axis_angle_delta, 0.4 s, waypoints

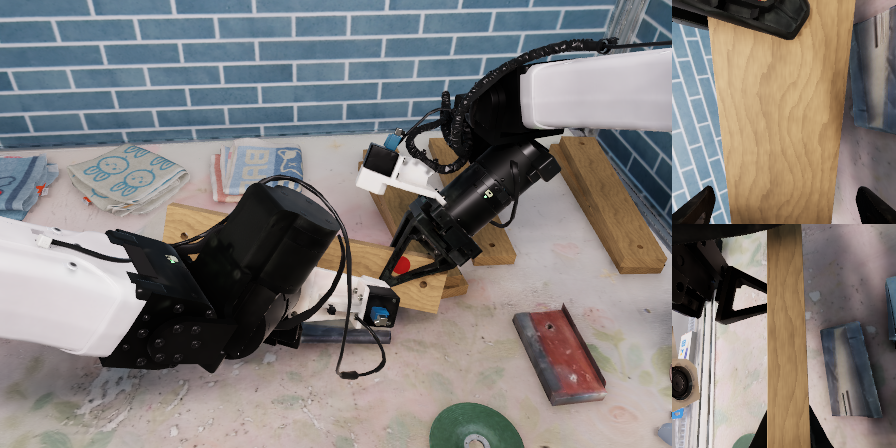R 293 -80 124, -30 72 -63, 88 -5 -48, 18. L 297 21 137, 83 -22 -51, -48 19 -86, 93. Camera -124 1 561, 75 -4 -66, -3 -100 3

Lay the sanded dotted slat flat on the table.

right position: 0.0 0.0 0.0; gripper: 0.0
left position: 0.1 -0.2 0.2; rotation: -0.81 -0.49 -0.32 0.6; gripper: 9.3
